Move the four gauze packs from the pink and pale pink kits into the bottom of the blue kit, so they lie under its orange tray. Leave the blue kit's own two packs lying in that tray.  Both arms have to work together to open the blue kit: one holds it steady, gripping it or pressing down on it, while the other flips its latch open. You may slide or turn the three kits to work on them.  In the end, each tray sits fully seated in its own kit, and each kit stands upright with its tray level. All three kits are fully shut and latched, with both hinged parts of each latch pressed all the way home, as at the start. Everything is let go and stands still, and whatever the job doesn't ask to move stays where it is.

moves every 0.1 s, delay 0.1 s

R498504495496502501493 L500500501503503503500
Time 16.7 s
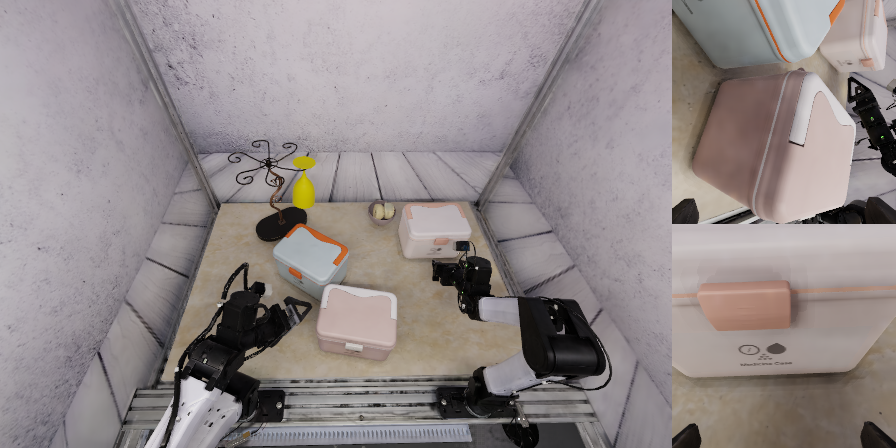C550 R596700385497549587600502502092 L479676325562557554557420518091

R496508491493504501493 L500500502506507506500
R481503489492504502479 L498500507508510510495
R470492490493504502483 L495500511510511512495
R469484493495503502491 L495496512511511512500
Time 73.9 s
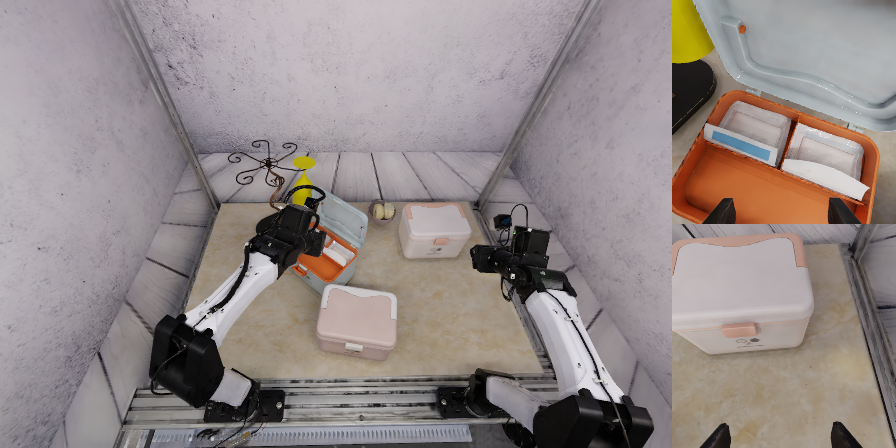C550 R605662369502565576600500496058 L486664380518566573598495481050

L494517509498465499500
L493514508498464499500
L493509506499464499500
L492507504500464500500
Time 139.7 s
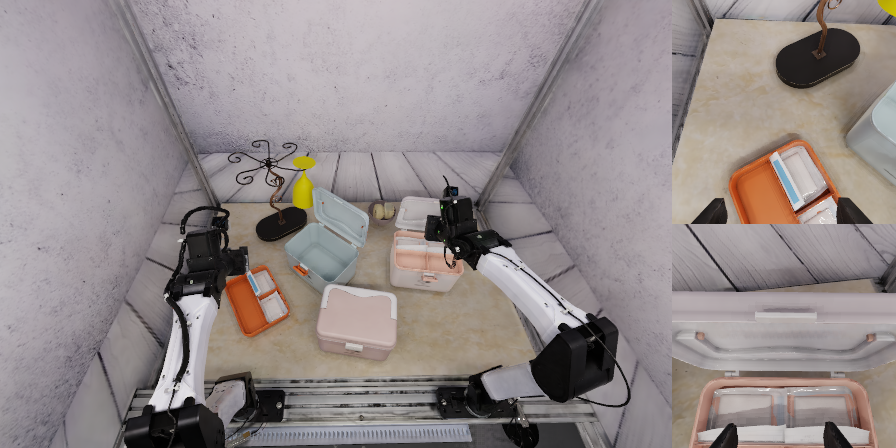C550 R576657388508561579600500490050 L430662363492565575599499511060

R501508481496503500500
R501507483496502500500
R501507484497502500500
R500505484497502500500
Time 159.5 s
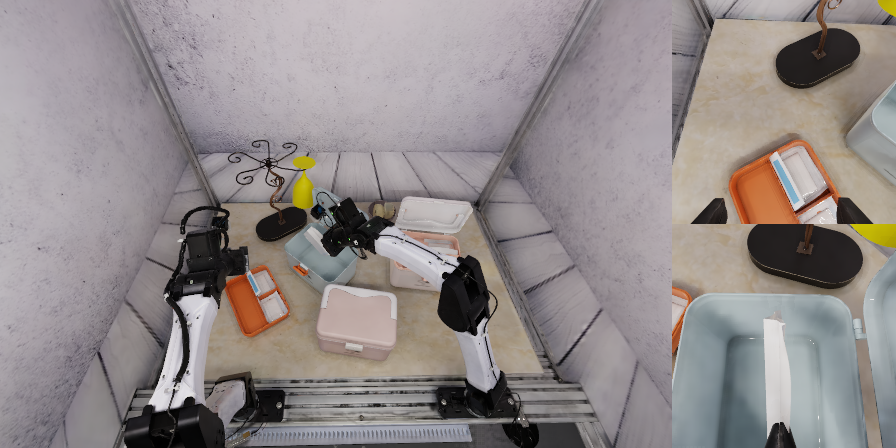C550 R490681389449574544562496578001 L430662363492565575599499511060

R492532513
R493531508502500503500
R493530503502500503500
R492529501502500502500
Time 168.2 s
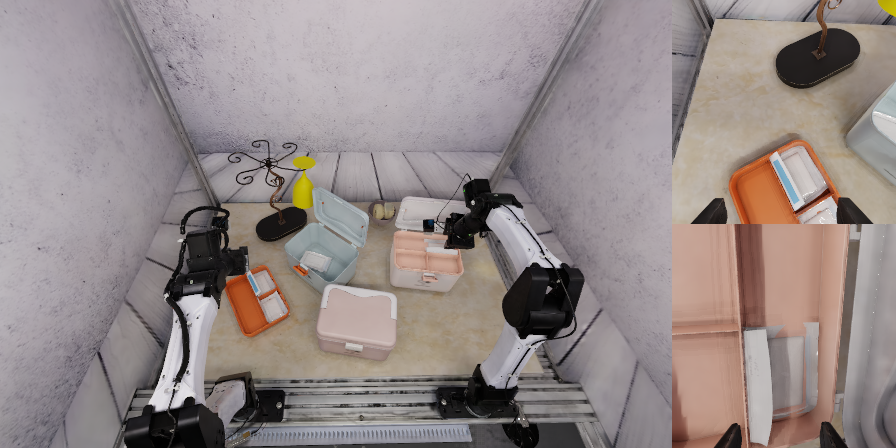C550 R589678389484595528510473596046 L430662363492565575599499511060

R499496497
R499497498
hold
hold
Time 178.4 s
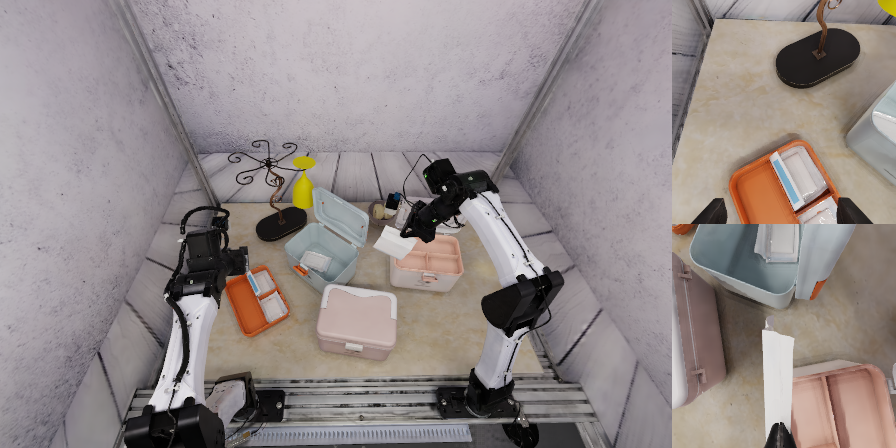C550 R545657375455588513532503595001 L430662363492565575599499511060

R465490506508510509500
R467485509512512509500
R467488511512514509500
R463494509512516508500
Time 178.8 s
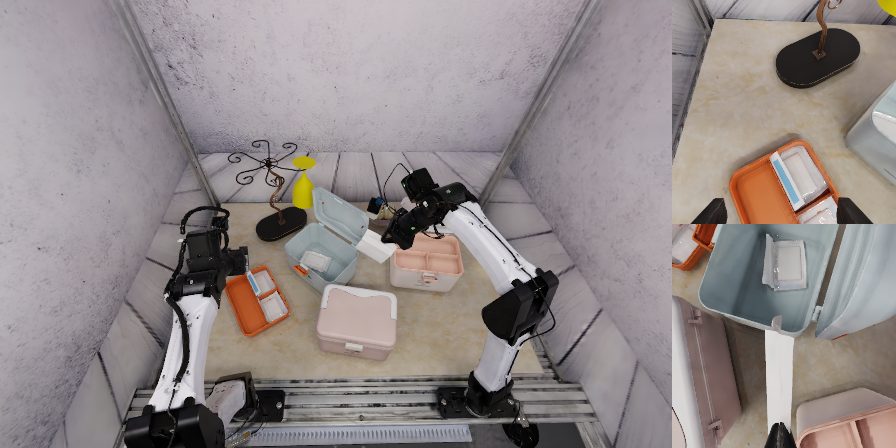C550 R533659373450585518540504592001 L430662363492565575599499511060

R468491510511513508500
R468490513512514508500
R470488514513515508500
R472488513513515508500
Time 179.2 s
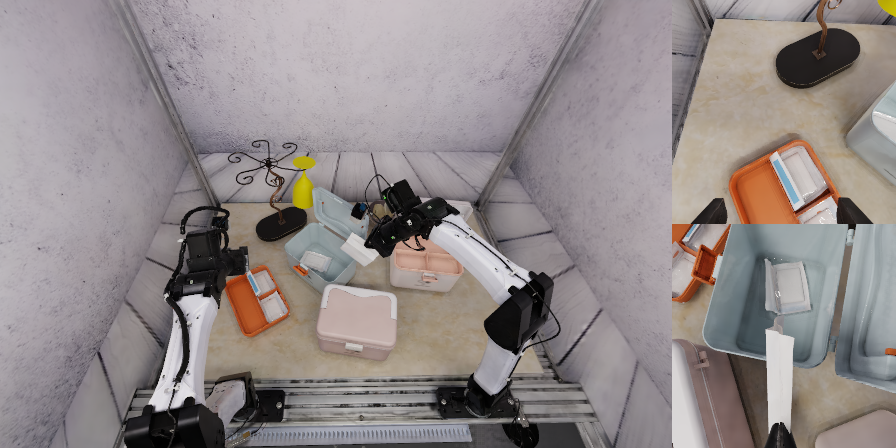C550 R521663372450582527549502587001 L430662363492565575599499511060

R473487511512513508500
R481484513511512508500
R486483513510510507500
R489485511509508506500
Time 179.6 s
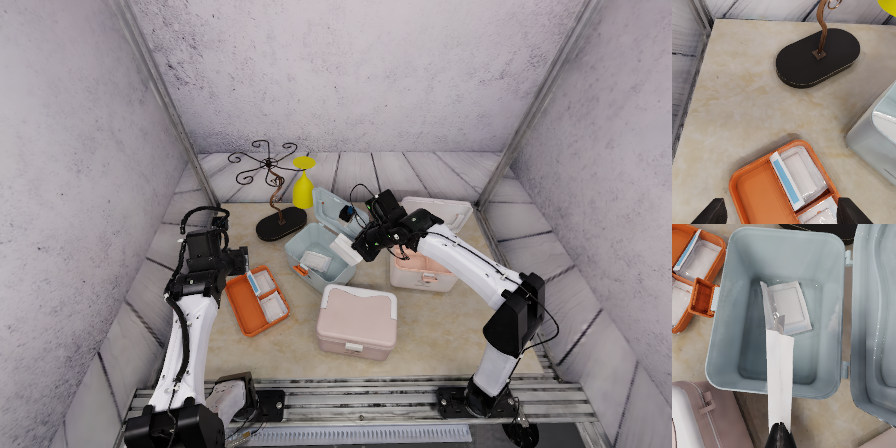C550 R512664372449579534556500583001 L430662363492565575599499511060

R490488508508507505500
R491491507508505504500
R492492507507505503500
R492491508507505503500
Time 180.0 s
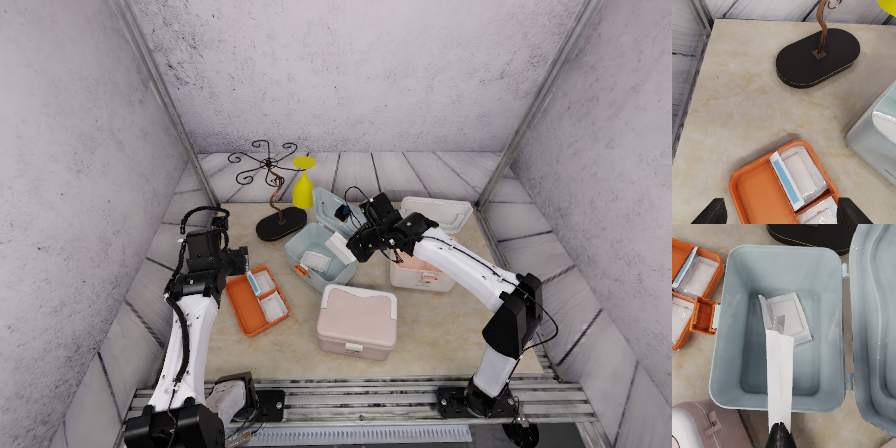C550 R509664372449577537559500581001 L430662363492565575599499511060

R492492508507504503500
R493493508507504503500
R495494508506503503500
R498495508505503502500
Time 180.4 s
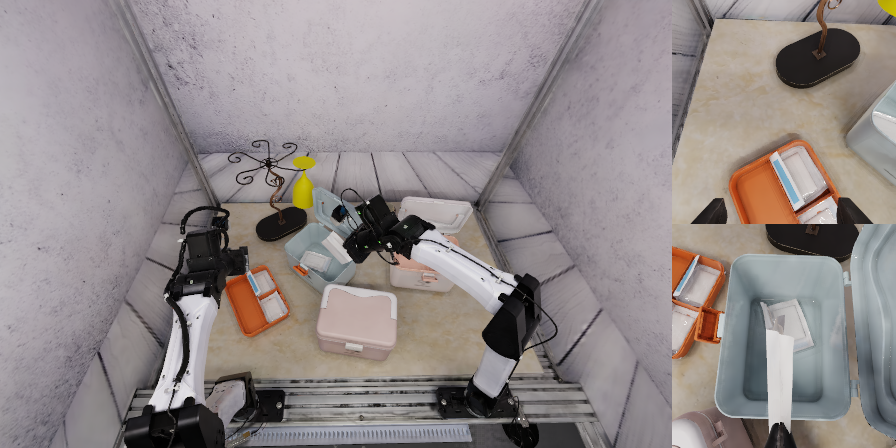C550 R507663371448576540560499580001 L430662363492565575599499511060

R499495508505503502500
R499495508505502502500
R499495508505502502500
R499495508505502502500
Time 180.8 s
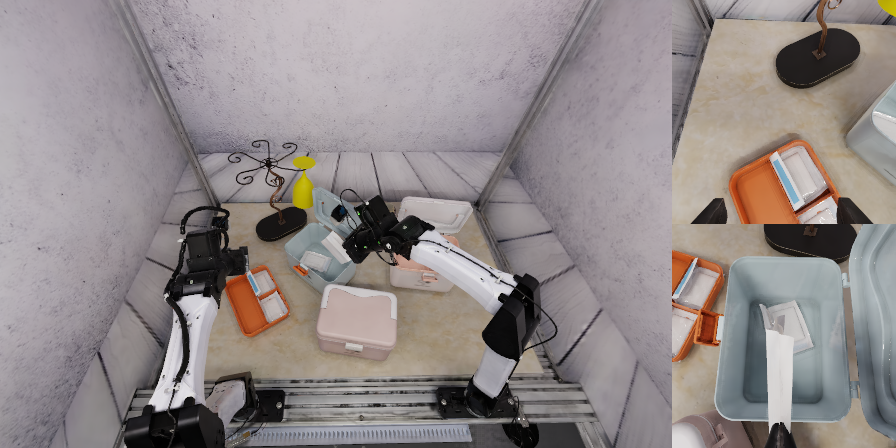C550 R507663372448575541561499579001 L430662363492565575599499511060

R500495506504501502500
R500494504503501501500
R500494503
R501495501
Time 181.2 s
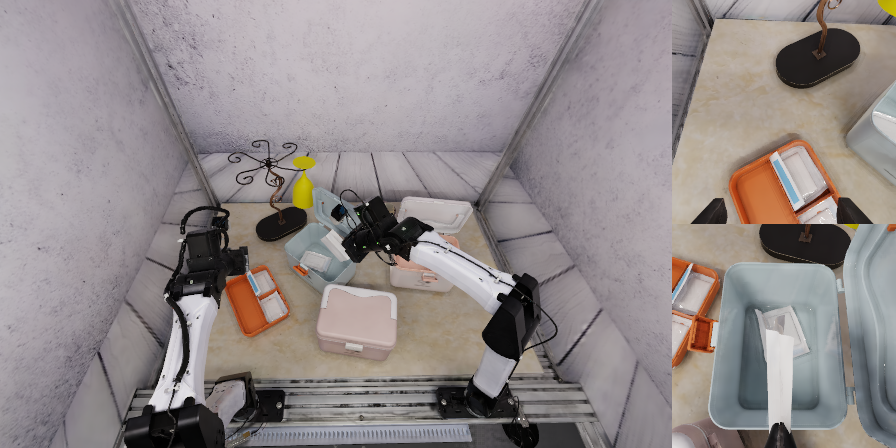C550 R506663373449574543562497578001 L430662363492565575599499511060

R501495500
R500496500
R500496500
R500496500
R500496500
R500496500
R500496500
R500496500
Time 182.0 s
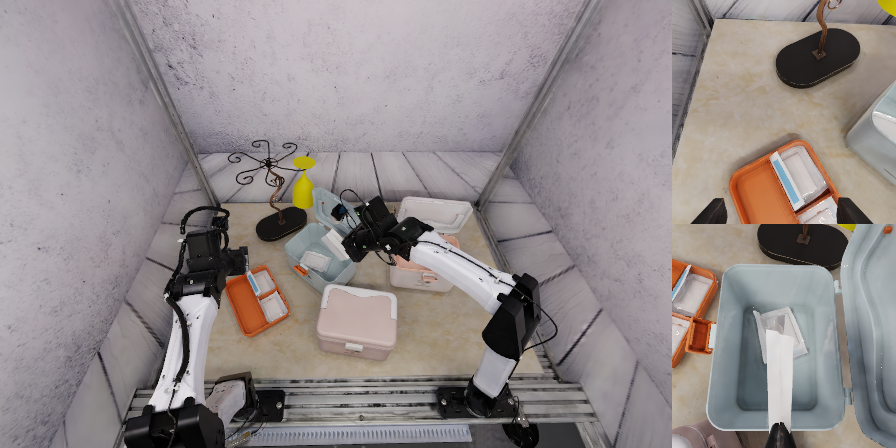C550 R506663374449574544562497578001 L430662363492565575599499511060

R501497499
hold
hold
hold
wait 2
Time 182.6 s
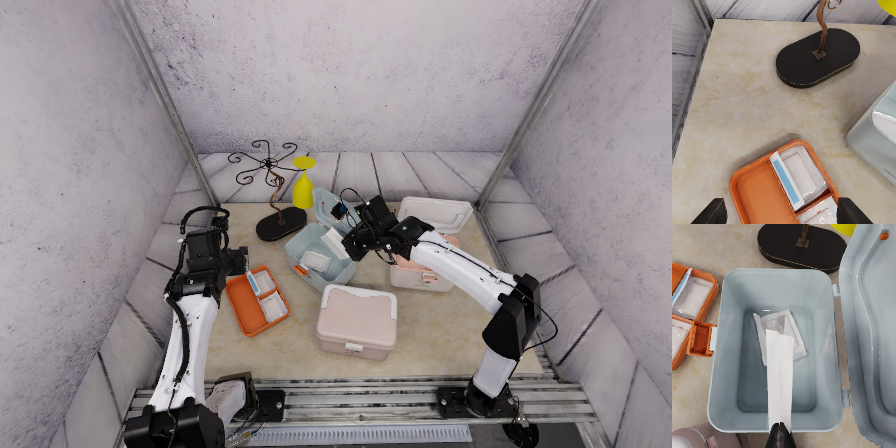C550 R506662374448573544562497578001 L430662363492565575599499511060

hold
R500502500
R500502500
R500502500
hold
R497503504
R493504507
R483506517
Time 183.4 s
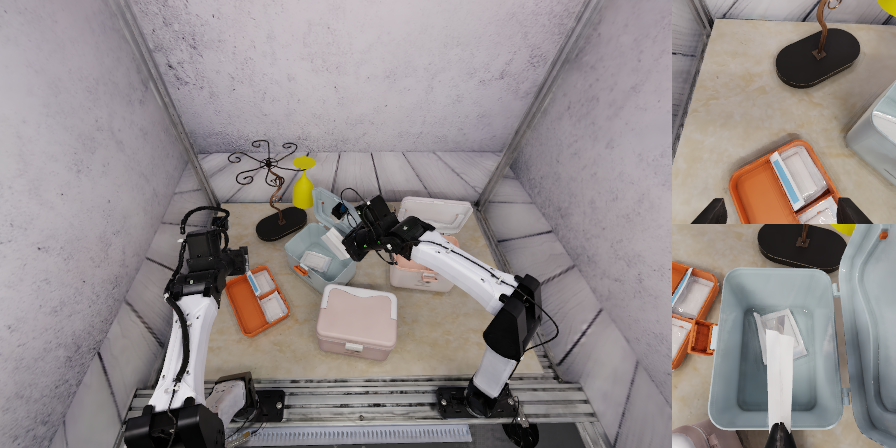C550 R506660374447572545562497578001 L430662363492565575599499511060

R473511527500500500500
R472520527
R475535525498500498500
R477541523
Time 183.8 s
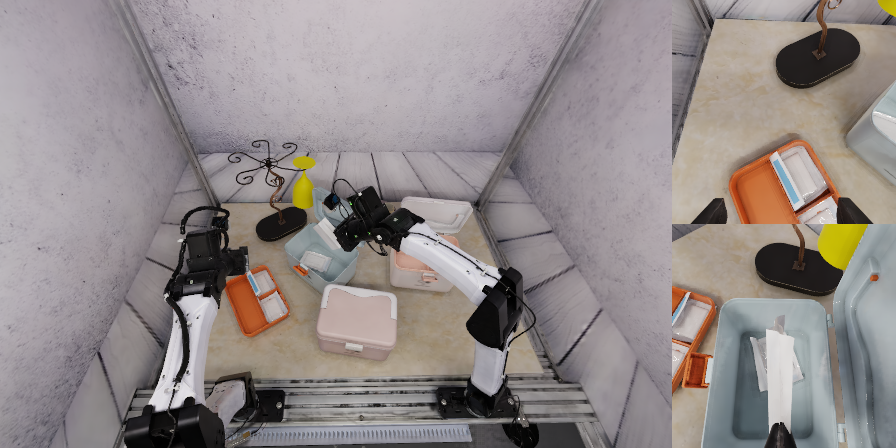C550 R499661381447571546562496578001 L430662363492565575599499511060

R479535521
R479537522
R481539522
R483538521
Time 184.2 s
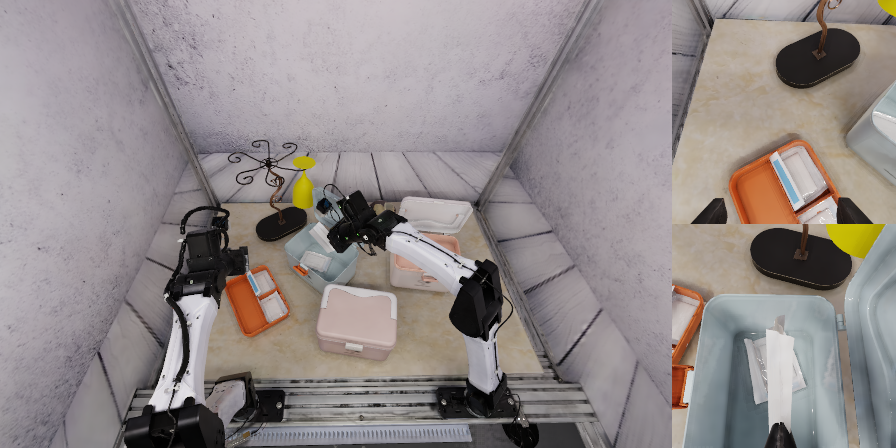C550 R494670386448573545562497578001 L430662363492565575599499511060

R483546521
R484552521
R486548517
R488550511
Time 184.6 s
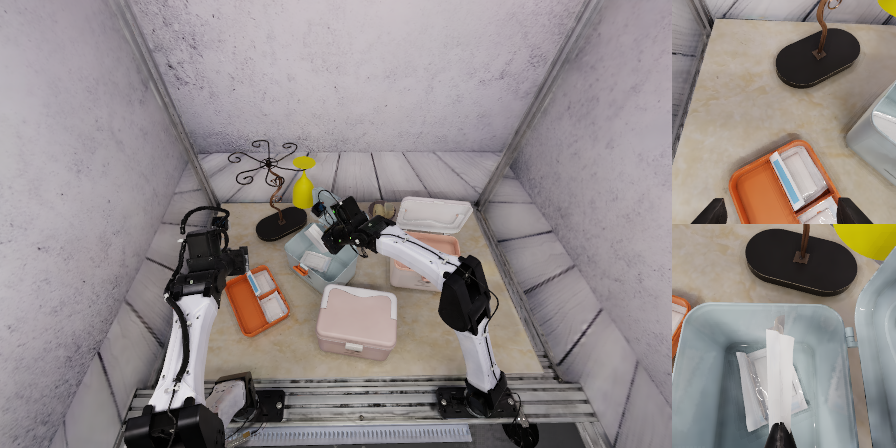C550 R490680391447572546562496578001 L430662363492565575599499511060

R490551506
R490550502
R490549500
R490540499
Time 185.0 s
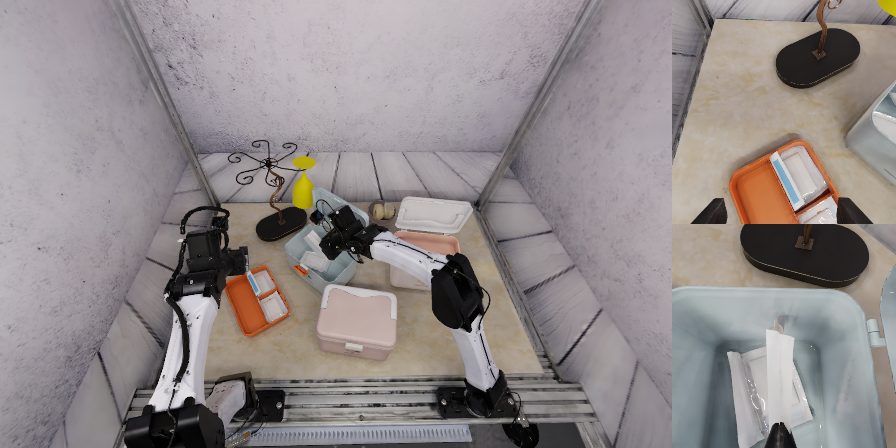C550 R489690391447572545562496578001 L430662363492565575599499511060

R489535497
R489531496
R491532496
R493533496
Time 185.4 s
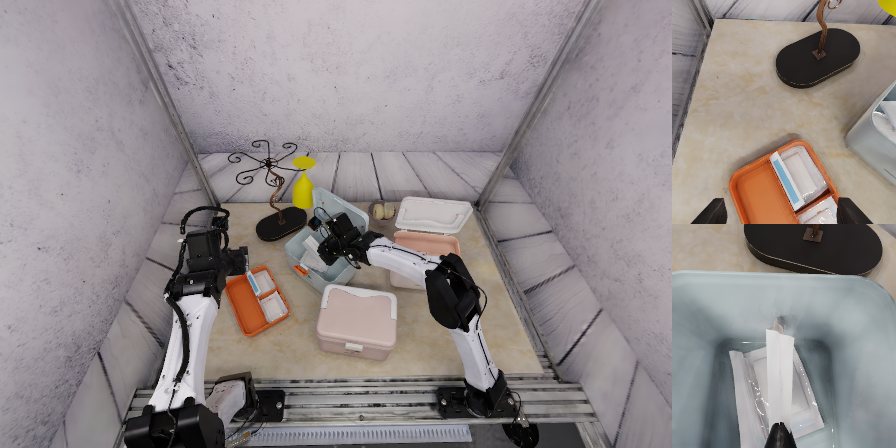C550 R487693390446571546562496579001 L430662363492565575599499511060

R495531497
R496531497497501498500
R497532496497501498500
R497534494496501497500
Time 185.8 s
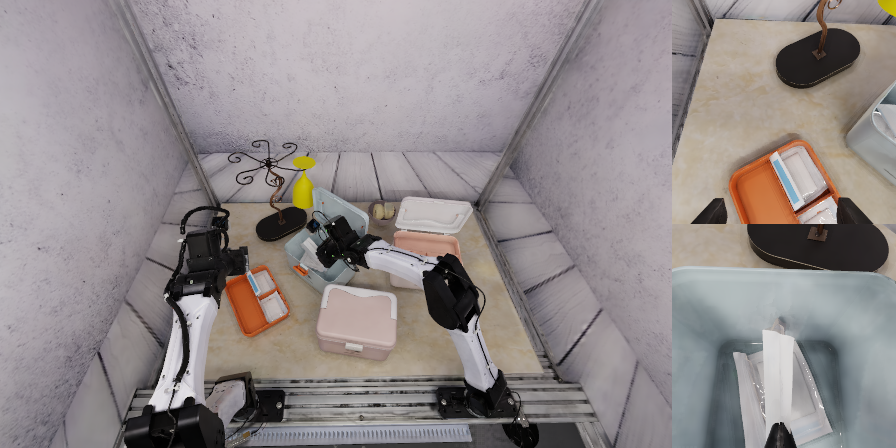C550 R485695389446570546562496579001 L430662363492565575599499511060

R498536493496501497500
R499535494496501497500
R500534495496501496500
R502533496496501496500
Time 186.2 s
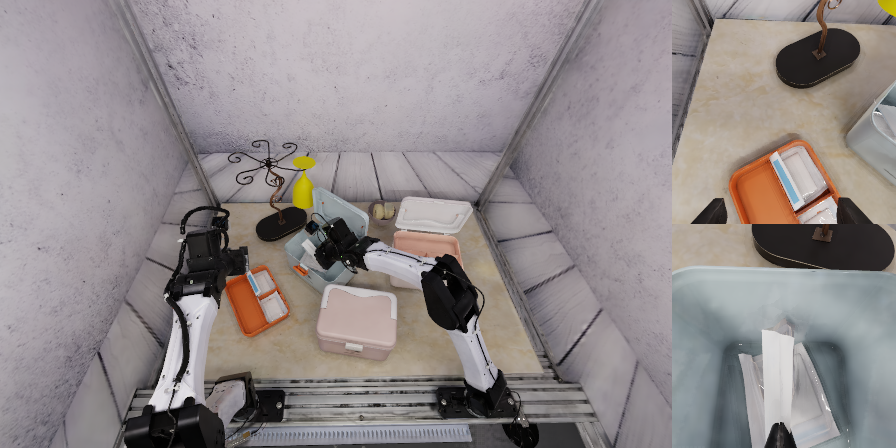C550 R484695389445570546562497579001 L430662363492565575599499511060

R502533497496501496529
R502533496496501496529
R502532496496501496517
R501526497497501497500
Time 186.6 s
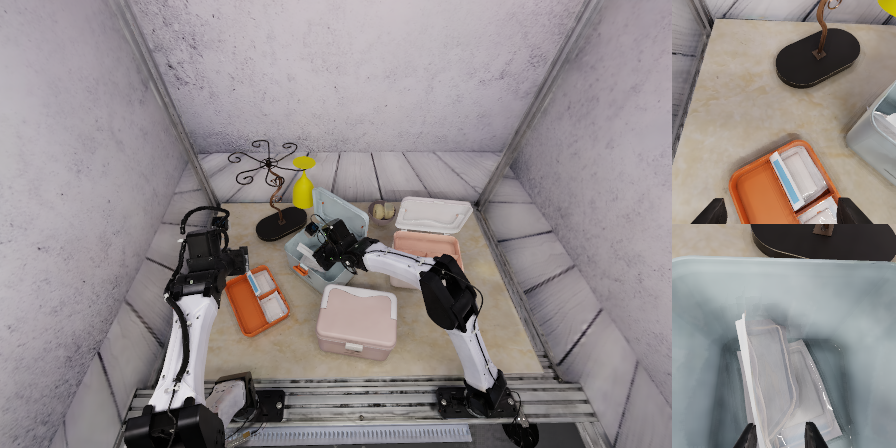C550 R485700388447572545562497578029 L430662363492565575599499511060

R499513498
R498500500
R497494502
R498494502
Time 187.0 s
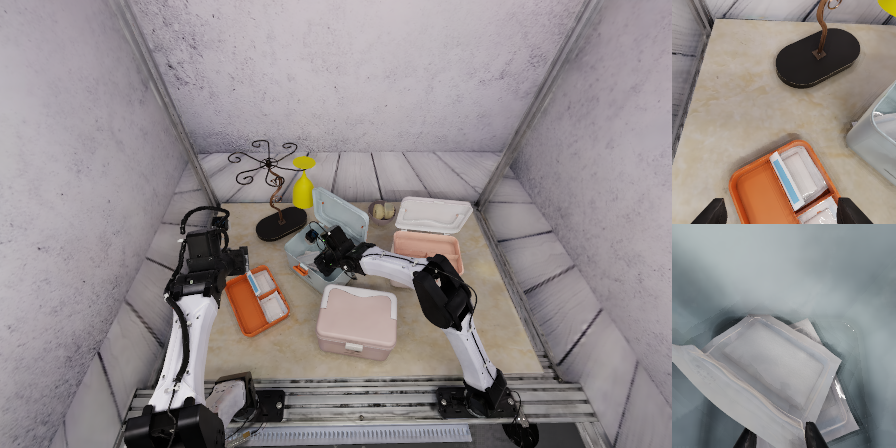C550 R485705387449574544562497578029 L430662363492565575599499511060

R499495501
R500496501
R500496500
R500496500
R500497500
R500497500
R500497500
R500497500
R500497500
R500497500
R500497500
R500497500
R500497500
R500497500
R500497500
R500497500
R500497500
R500498500
R500498500
R500498500
R500498500
R500498500
hold
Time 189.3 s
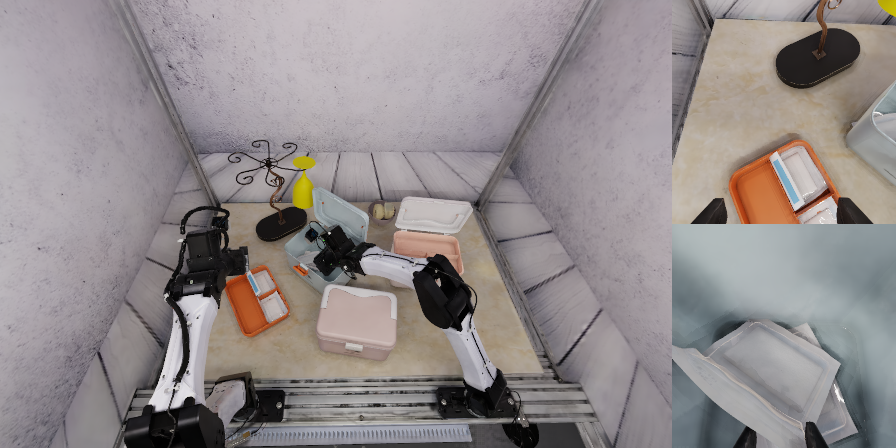C550 R485704388448573544562497578029 L430662363492565575599499511060

hold
hold
hold
R503499497498499498500
R506498494496499496500
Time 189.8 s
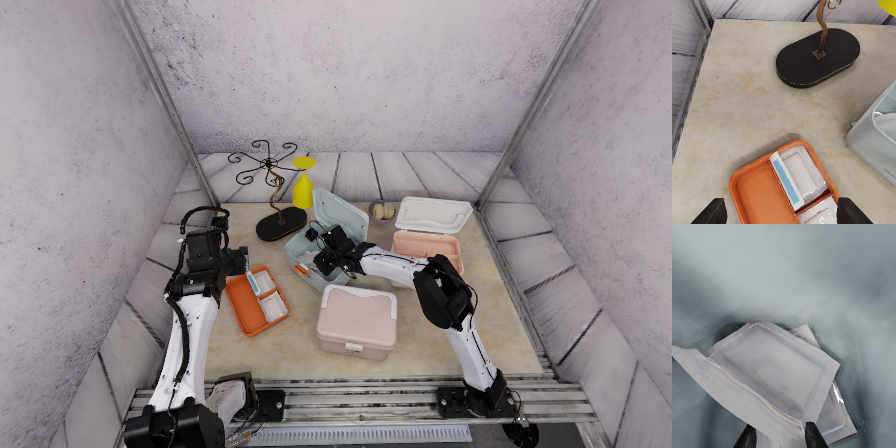C550 R485704387448573544562497578029 L430662363492565575599499511060

R506481494496499496500
R504464497497500497500
R506445497
R511437494500499500500
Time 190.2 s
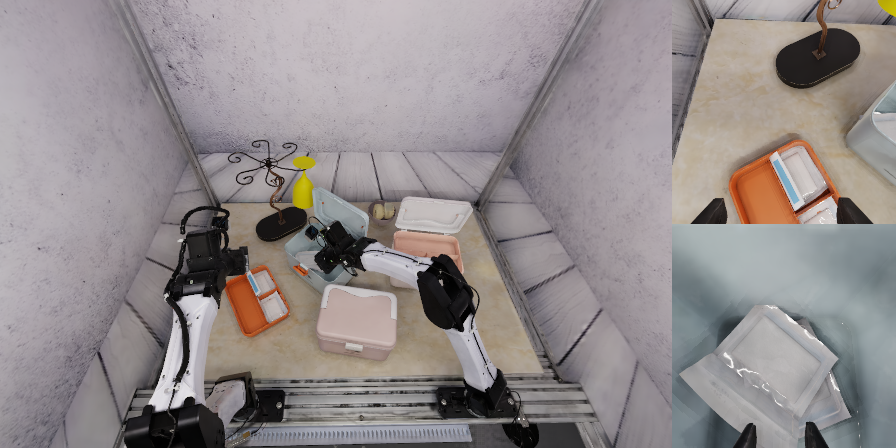C550 R486696387450575543562497578029 L430662363492565575599499511060

R521436490500500500500
R528438490501502500500
R534446486504507500500
R540453484507513501500
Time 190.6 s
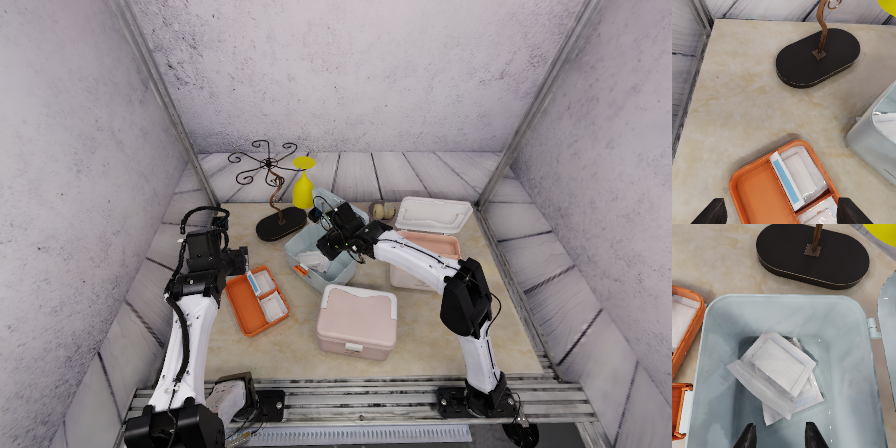C550 R491672384447571547563496577029 L430662363492565575599499511060

R544472482506515500500
R545487485505517500500
R538496489504516500500
R537502495502516501500
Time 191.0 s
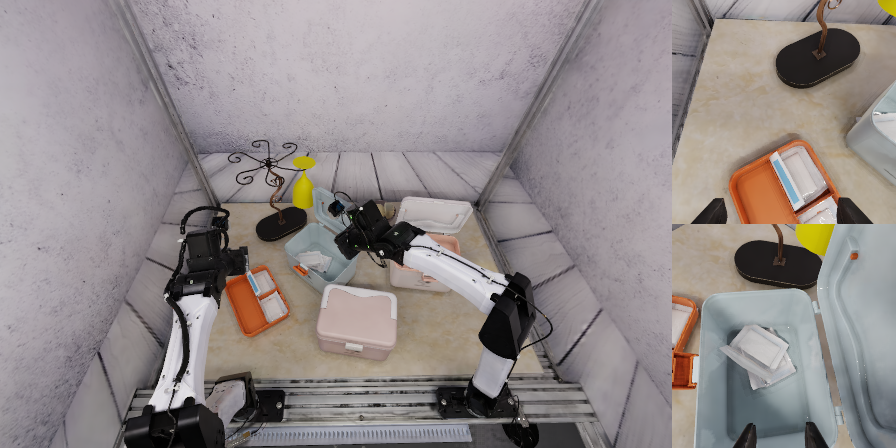C550 R507662376454568558574492567029 L430662363492565575599499511060

R539500500502515501500
R543499503501515502500
R532500506501512501500
R534500508501513502500
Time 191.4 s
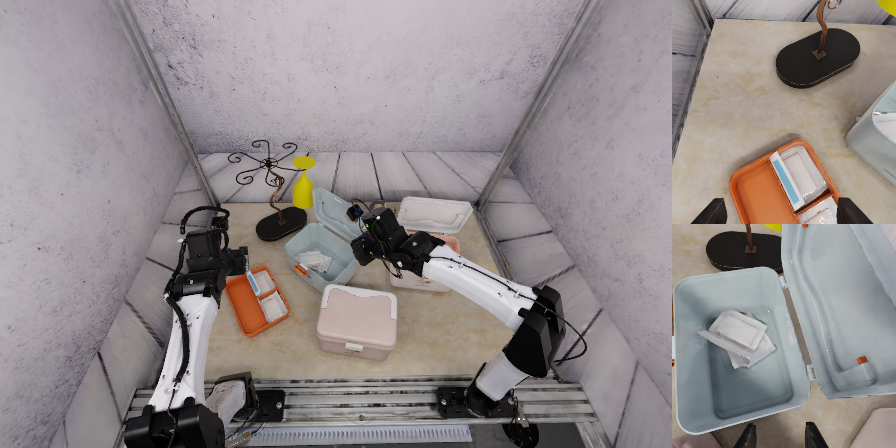C550 R519659375462566564582493556029 L430662363492565575599499511060

R536502507501513501500
R544505506500515501500
R536502508500513501500
R535500507501513501500
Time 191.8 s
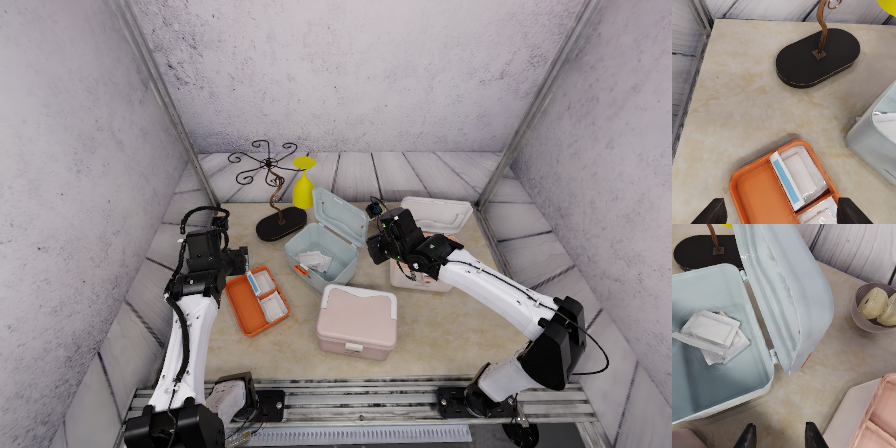C550 R530658376468565569588494547029 L430662363492565575599499511060

R538503506500513500500
R546505505499515500500
R536504505499512500500
R536504504499512500500
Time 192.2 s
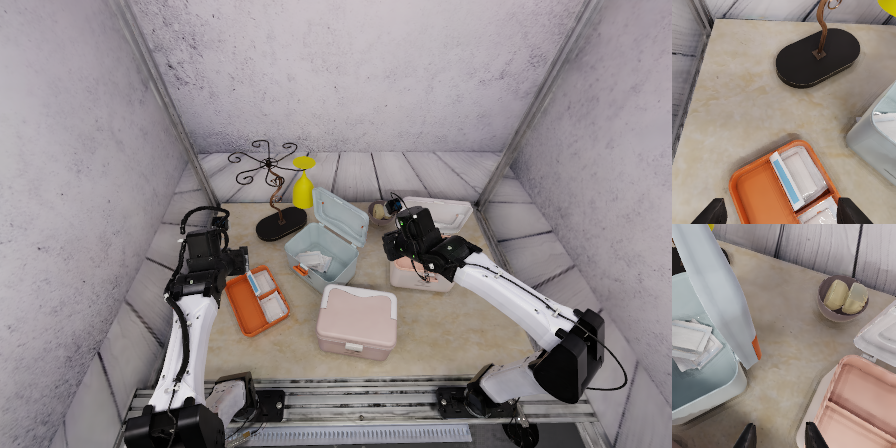C550 R542656377475563574593495536029 L430662363492565575599499511060

R538507503498512499500
R546508503497514499500
R538508503497512499500
R537507502498512500500
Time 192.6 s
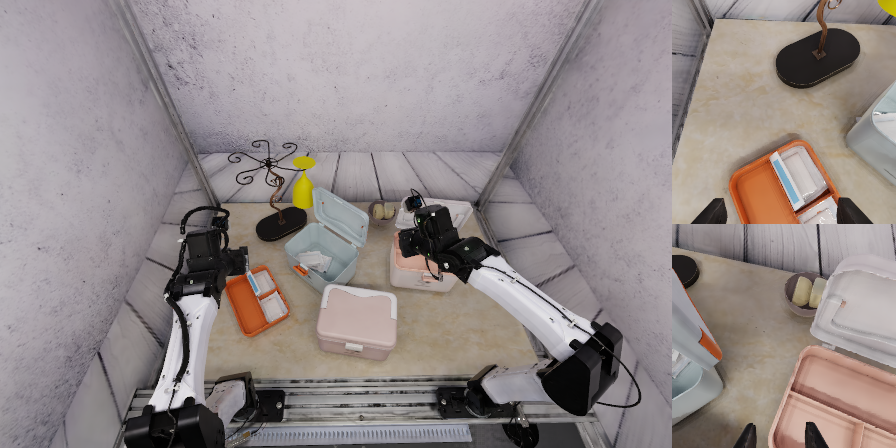C550 R553654378483562577597497524029 L430662363492565575599499511060

R538508502497513500500
R545508502497514500500
R536507503497512499500
R535508502497511499500
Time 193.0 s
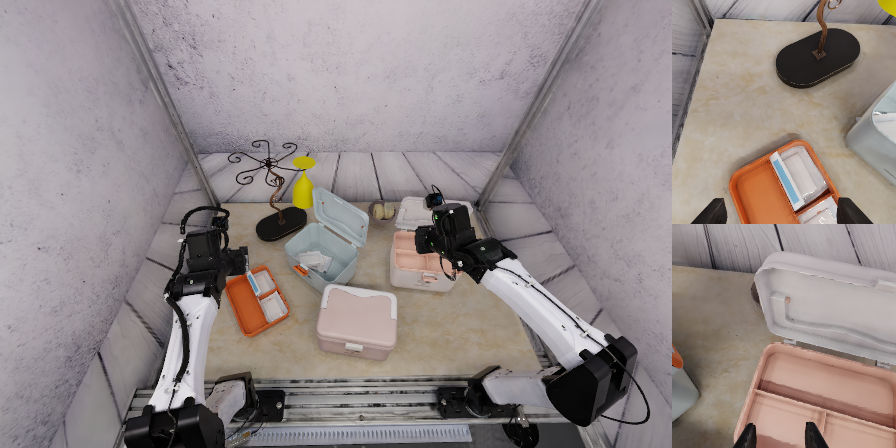C550 R566652379492561579599499511029 L430662363492565575599499511060

R534509502497511500500
R536509502497511500500
R533508501497510500500
R524509501497508500500
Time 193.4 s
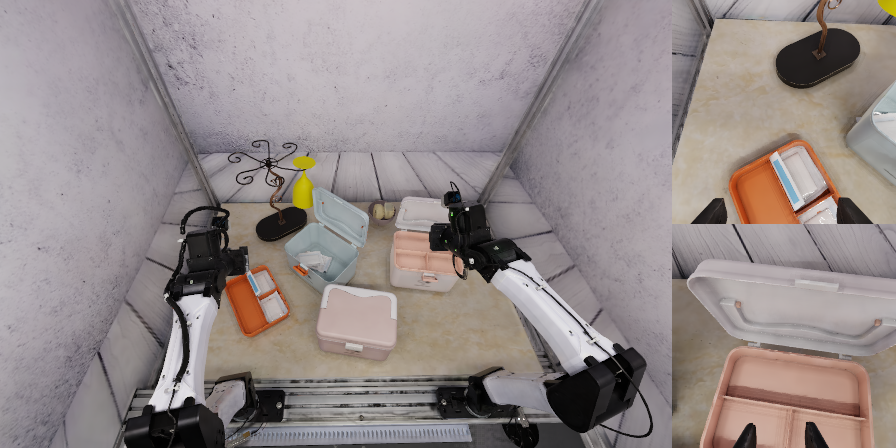C550 R576651380499561580600499502029 L430662363492565575599499511060

R518510501497506500500
R516511501496505500500
R515511501496505500500
R513510501497505500500
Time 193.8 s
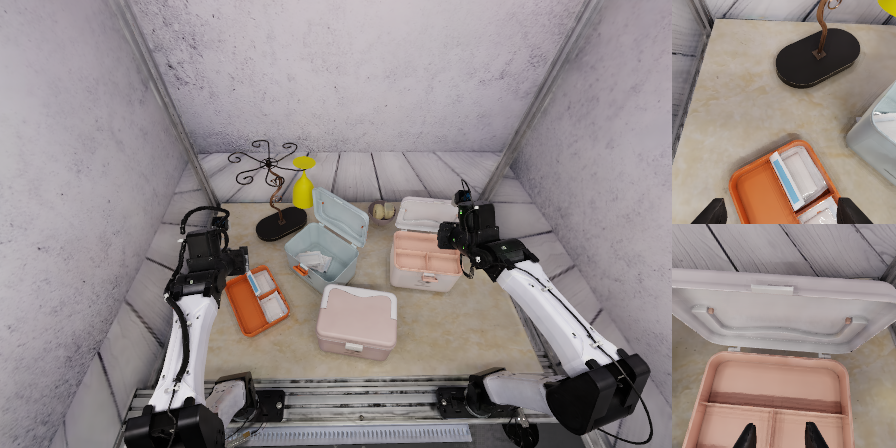C550 R581651380503561579600500496029 L430662363492565575599499511060

R511509501497504500500
R511508501497504500500
R512508501497504500500
R510508501497503500500
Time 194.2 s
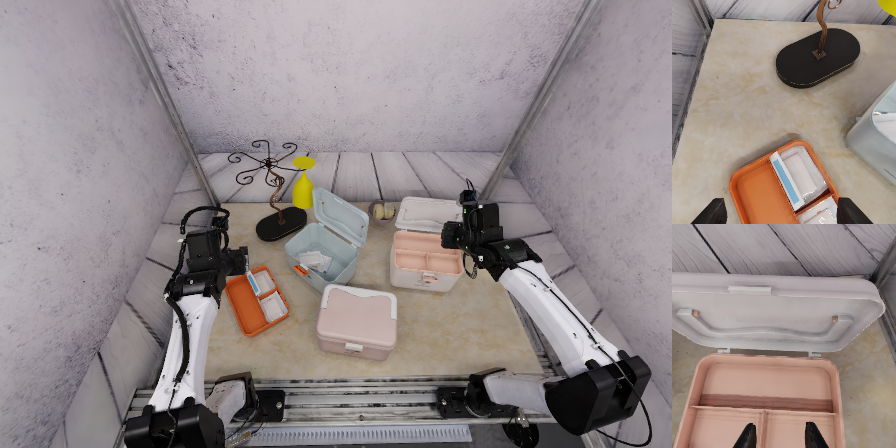C550 R583651380505561579600500493029 L430662363492565575599499511060

R507508501498502500500
R504508501
R503508501
R502509502497501500500
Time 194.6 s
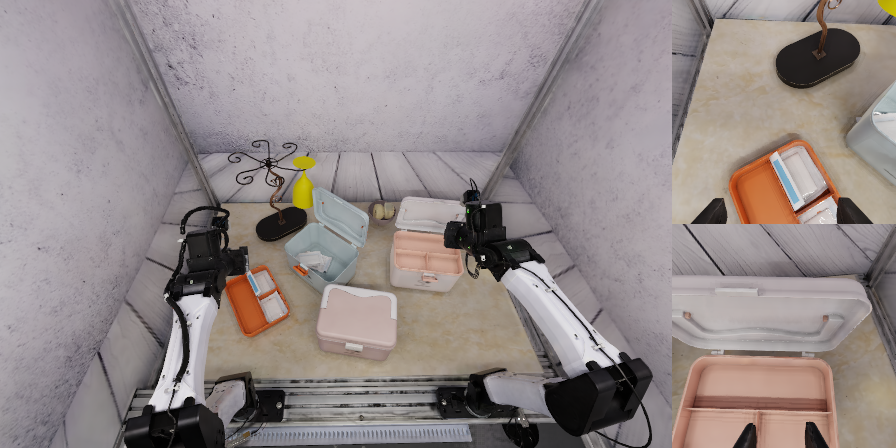C550 R585651380506561579600500492029 L430662363492565575599499511060

R502510502497501500500
R501510502497501500500
R501510502497501500500
R500508502
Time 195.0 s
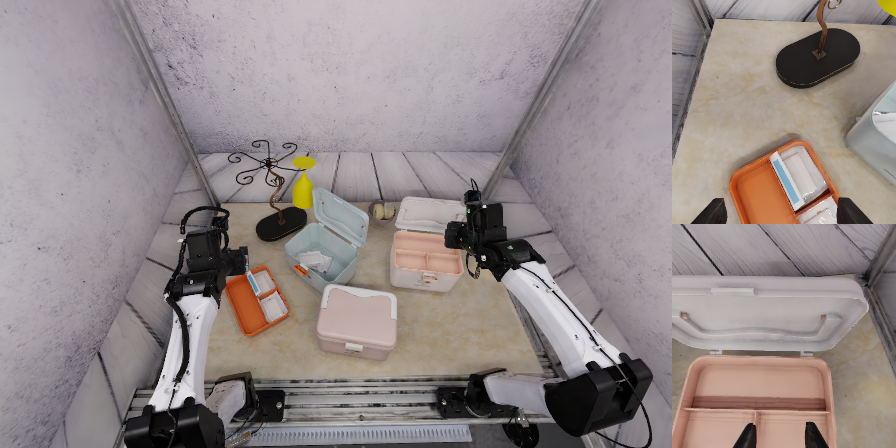C550 R585651380507561579600500491029 L430662363492565575599499511060

R500506502
R500503501
hold
hold
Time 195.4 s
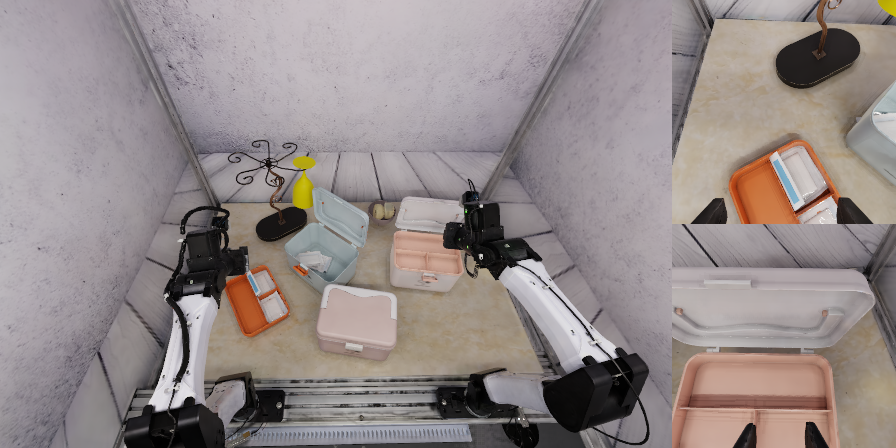C550 R585653381507563578600500491029 L430662363492565575599499511060

hold
R501501502497498500500
R502503504495497500500
R508495516493497500495
R512484526494498500495
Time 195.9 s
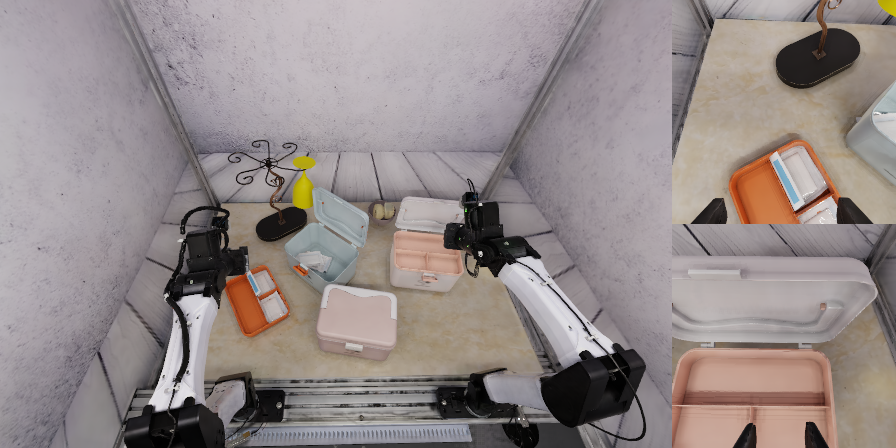C550 R587656382507567574600499490028 L430662363492565575599499511060

R513478531495498500500
R513479531496498500495
R512483530495497500495
R512483531496497501500
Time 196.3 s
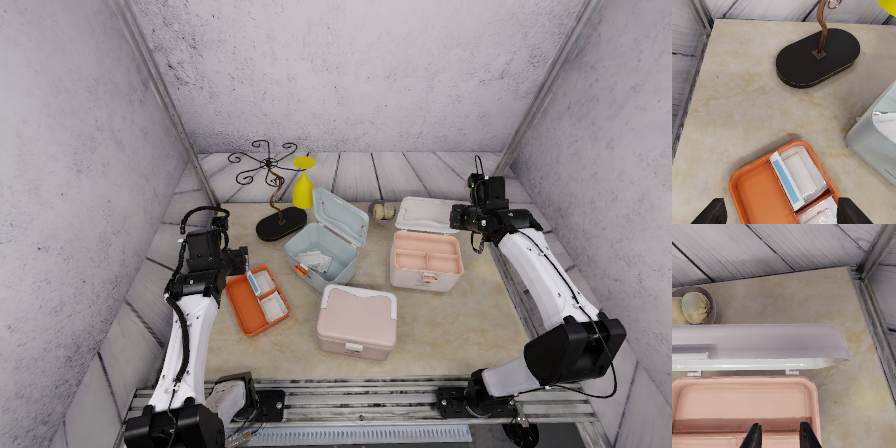C550 R593649395509570571599499488021 L430662363492565575599499511060

R508488523497497500500
R505494525498497500500
R503498529500497500500
R504498538
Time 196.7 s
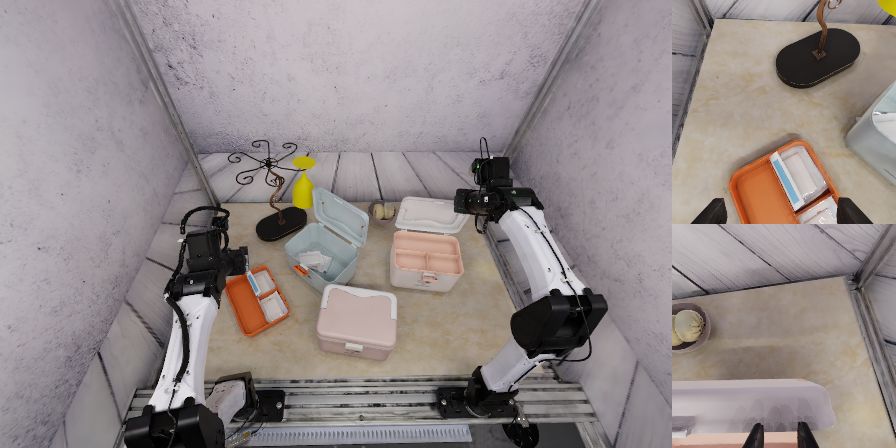C550 R596646405509571570599500488021 L430662363492565575599499511060

R504506538
R503510537501498500500
R500512521500498500500
R498510509
